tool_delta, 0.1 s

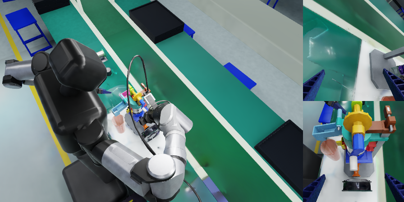R -17 889 499, -44 70 56, 79 0 62, 102. L -302 1107 781, 83 51 24, 53 -59 -61, 102. Camera 1228, 0 84 53, 100 0 0

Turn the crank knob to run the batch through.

R500500500500500500460 L487525501497491494501
